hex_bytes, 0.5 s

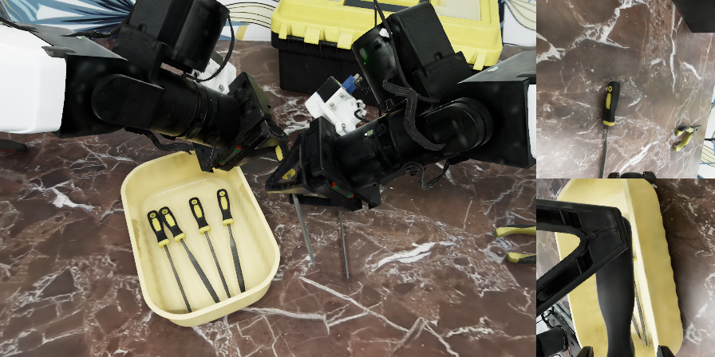R 17 356 270, -72 68 13, 69 72 9, 38. L 3 344 338, 64 68 36, 69 -71 13, 15. Camera 481, -1 78 63, 100 1 0

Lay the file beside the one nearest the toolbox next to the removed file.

7FA7F78088027F4804A437FE802805800800800FFF
